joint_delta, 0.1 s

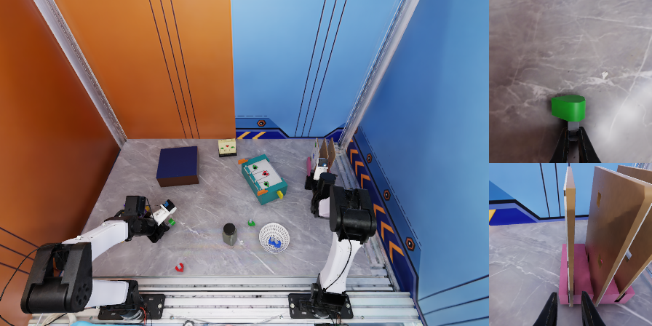R joints -8 115 46 51 -2 -1, 499 -374 76, 95 -11 -30, -11 -99 0, 23. L joints 1 78 30 -18 19 39, 269 254 16, 39 -32 -87, -67 -74 -3, 9. Camera -134 -58 879, 65 0 -76, 0 -100 0

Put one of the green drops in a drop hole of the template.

R497470479511497502501 L500500500500500499491
